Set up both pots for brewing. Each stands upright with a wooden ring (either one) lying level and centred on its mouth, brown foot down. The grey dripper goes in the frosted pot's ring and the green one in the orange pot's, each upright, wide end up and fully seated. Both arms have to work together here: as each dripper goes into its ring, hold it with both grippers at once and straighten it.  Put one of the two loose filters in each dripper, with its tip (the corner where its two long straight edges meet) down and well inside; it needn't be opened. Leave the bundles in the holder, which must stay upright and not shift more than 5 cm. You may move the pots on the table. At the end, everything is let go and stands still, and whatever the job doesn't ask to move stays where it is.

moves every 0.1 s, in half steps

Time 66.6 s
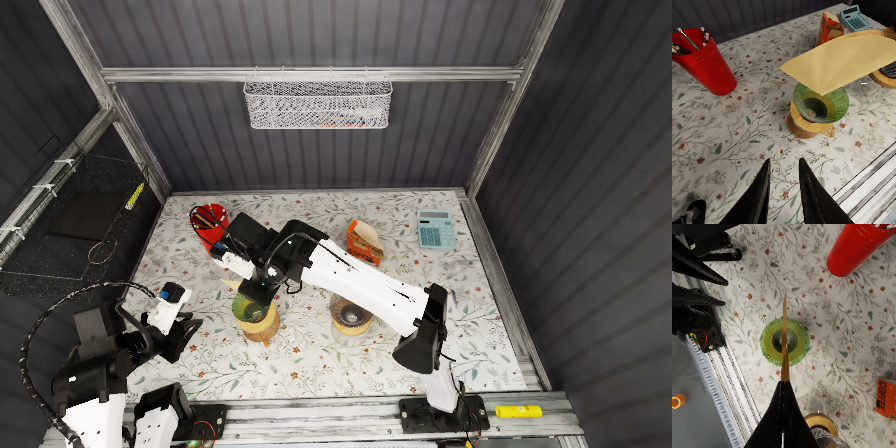C551 R457655335458589520539498592002 L423670325538563568587500451028

R498484506
R498486506
R499492504
R499496502
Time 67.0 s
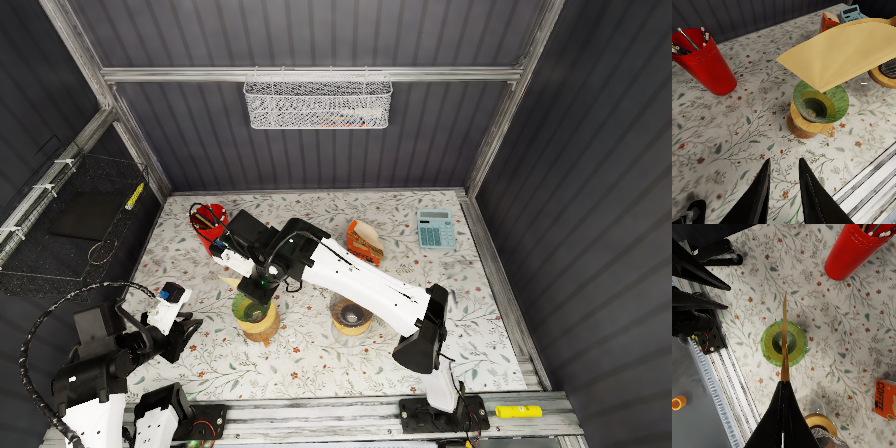C551 R457654336457588521539498592002 L423670325538563568587500451028

hold
hold
hold
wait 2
R499522502
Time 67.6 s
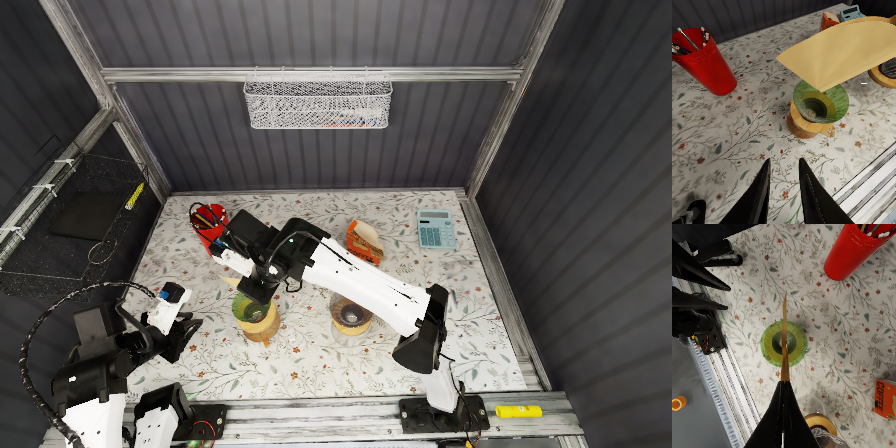C551 R457654336457588521540498592002 L423670325538563568587500451028

R497542501
R498556499
R498542499502500505499
R495510502506500513499
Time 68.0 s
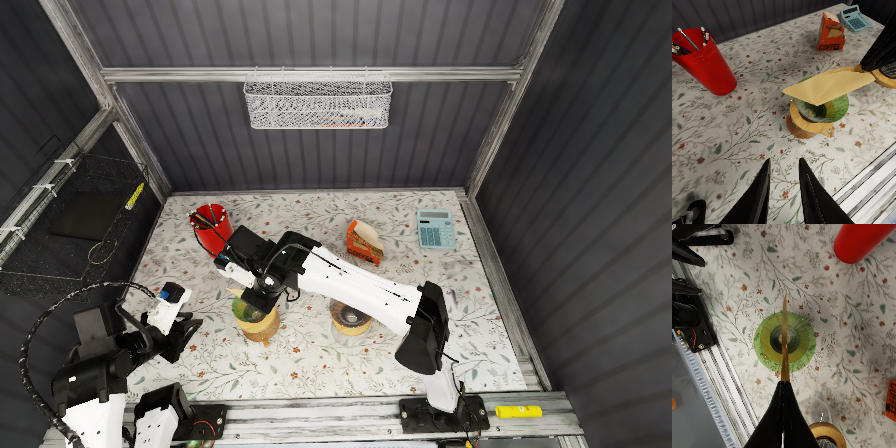C551 R457665335461590519539498592002 L423670325538563568587500451028

R497504503506500513499
R497504503505500510499
R497504501504500508499
hold
